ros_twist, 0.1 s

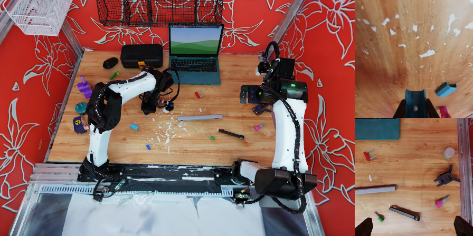R 270 -332 250, 51 0 -86, 0 -100 0, 96. L 300 124 58, -6 31 -95, -100 2 7, 24. Camera -154 -33 869, 46 0 -89, 2 -100 1

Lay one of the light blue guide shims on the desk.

right_twist: {linear: {x: 0.000, y: 0.000, z: 0.000}, angular: {x: 0.00, y: 0.00, z: 0.00}}
right_gripper: {position: 0.096}
left_twist: {linear: {x: -0.003, y: -0.027, z: -0.005}, angular: {x: -0.72, y: 0.12, z: -0.12}}
left_gripper: {position: 0.022}
